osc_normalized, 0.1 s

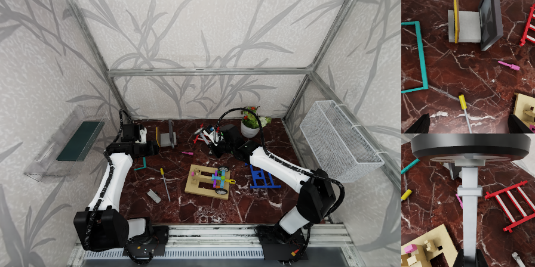R 359 7 216, 53 57 -63, 75 -66 4, 10. L 336 305 215, 56 -9 -82, 10 -98 18, 76. Camera -119 46 888, 64 1 -77, 0 -100 -1

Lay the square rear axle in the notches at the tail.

[-0.062, 0.057, -0.022, -0.022, 0.161, -0.124, 1.00, 0.007, -0.009, 0.009, -0.007, -0.002, -0.006, -0.65]
